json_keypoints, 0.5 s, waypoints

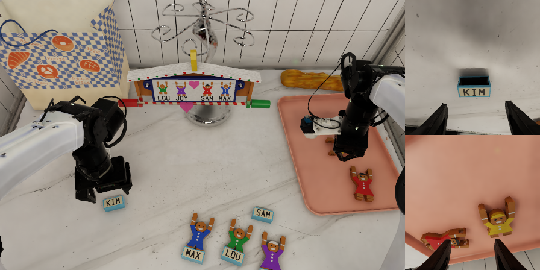R 395 -368 67, -2 -16 -99, 95 -32 3, 53. L 276 212 61, -14 -2 -99, 25 -97 -2, 69. Camera 4 5 714, 56 -1 -83, -1 -100 1
{"right": {"points": [397.3, -348.7, 185.0, 360.4, -355.9, 65.3, 429.9, -379.3, 67.8]}, "left": {"points": [293.1, 214.6, 179.9, 287.1, 169.2, 60.5, 264.9, 255.0, 61.9]}}

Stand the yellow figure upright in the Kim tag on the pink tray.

{"right": {"points": [434.0, -383.0, 180.4, 397.0, -401.6, 61.8, 471.1, -403.9, 62.2]}, "left": {"points": [295.8, 215.9, 179.9, 287.0, 169.4, 60.9, 264.6, 255.6, 62.2]}}
